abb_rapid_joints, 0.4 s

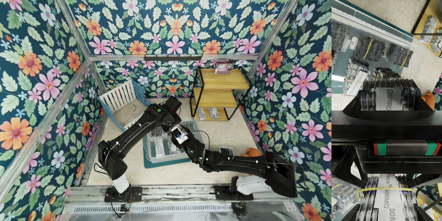R joints 63 79 39 30 39 -20, 275 4 230, 90 41 -14, 42 -79 44, 64. L joints -44 98 102 -65 -3 -73, 311 28 240, 38 -28 -88, 42 -79 44, 63. Camera -120 73 885, 63 -1 -77, -1 -100 0
T_ROB_R: MoveAbsJ [63.3,78.5,39.0,30.1,38.5,-19.8], vmax, fine, tool0;
T_ROB_R: g_MoveTo 63.6;
T_ROB_L: MoveAbsJ [-43.8,98.0,102.0,-64.9,-3.2,-73.2], vmax, fine, tool0;
T_ROB_L: g_MoveTo 62.6;

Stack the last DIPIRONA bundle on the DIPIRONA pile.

T_ROB_R: MoveAbsJ [63.3,78.7,39.2,29.7,38.5,-19.7], vmax, fine, tool0;
T_ROB_R: g_MoveTo 54.1;
T_ROB_L: MoveAbsJ [-43.9,98.6,100.5,-63.1,-3.7,-73.7], vmax, fine, tool0;
T_ROB_L: g_MoveTo 50.9;
